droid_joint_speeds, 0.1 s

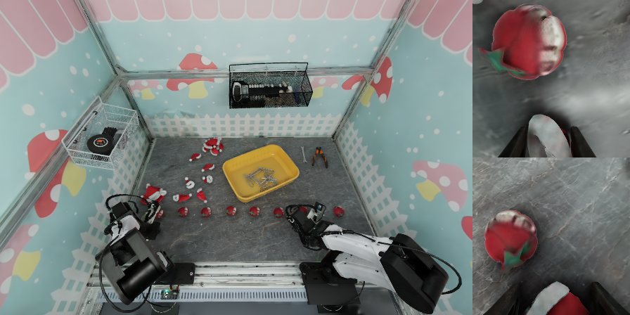R joints 39 65 14 -24 32 64, 188 -272 14, 51 -29 -81, -50 -87 -1, 67. L joints 41 70 26 -36 11 52, 165 405 19, 26 -4 -97, -17 -99 0, 40. Camera -121 42 884, 63 0 -78, -1 -100 0

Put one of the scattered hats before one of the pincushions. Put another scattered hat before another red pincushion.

[-0.03, -0.08, 0.08, -0.13, -0.02, -0.04, 0.24, 0.00, -0.02, 0.00, 0.00, 0.00, 0.00, 0.50]
